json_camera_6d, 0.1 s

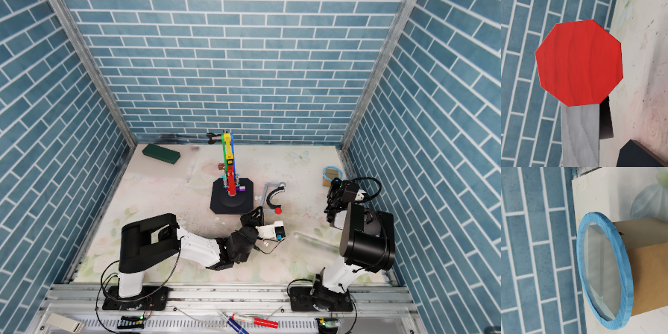R 358 68 933, 22 -45 86, -8 88 48, 33. L 37 158 815, 38 -60 70, 21 79 57, 12. Camera 861, 1 -65 -76
{"right": {"position": [0.358, 0.068, 0.933], "rotation": [0.971, 0.179, -0.158, -0.084, 0.875, 0.477], "gripper": 0.033}, "left": {"position": [0.037, 0.158, 0.815], "rotation": [0.901, 0.073, -0.427, 0.206, 0.795, 0.571], "gripper": 0.012}}

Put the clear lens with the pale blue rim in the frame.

{"right": {"position": [0.357, 0.057, 0.939], "rotation": [0.974, 0.176, -0.140, -0.062, 0.811, 0.581], "gripper": 0.034}, "left": {"position": [0.037, 0.159, 0.815], "rotation": [0.901, 0.073, -0.427, 0.206, 0.795, 0.571], "gripper": 0.000}}
